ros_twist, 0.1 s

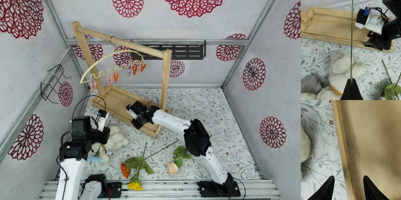R 365 135 85, 34 34 -88, 76 -65 4, 50. L 234 272 232, 68 -26 -69, -34 -94 1, 1. Camera -122 59 891, 64 -1 -77, -1 -100 0

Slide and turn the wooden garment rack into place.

right_twist: {linear: {x: 0.034, y: 0.044, z: 0.005}, angular: {x: 0.02, y: -0.05, z: 0.21}}
right_gripper: {position: 0.050}
left_twist: {linear: {x: 0.000, y: 0.000, z: 0.000}, angular: {x: 0.00, y: 0.00, z: 0.00}}
left_gripper: {position: 0.000}
